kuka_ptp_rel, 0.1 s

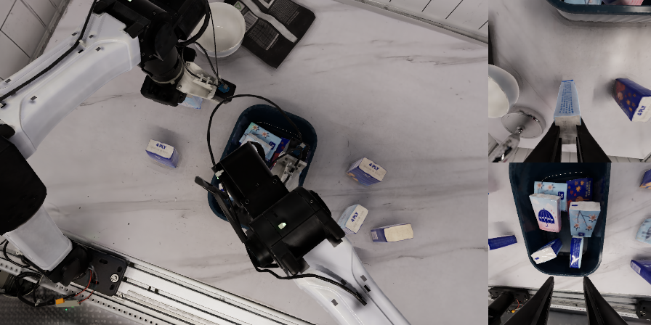R joints 56 101 84 -63 3 62, 213 -7 133, 16 12 -98, -10 -98 -14, 40. L joints -14 111 93 -68 0 75, 373 213 103, 7 -2 -100, -100 -1 -7, 18. Camera 145 0 751, 20 7 -98, 34 -94 0

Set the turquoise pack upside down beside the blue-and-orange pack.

R: PTP_REL {A1 0.44, A2 0.70, A3 0.67, A4 -0.76, A5 0.46, A6 0.55}
R: GRIP(39.6)
L: PTP_REL {A1 0.03, A2 0.13, A3 -0.33, A4 0.23, A5 0.05, A6 0.05}
L: GRIP(12.4)
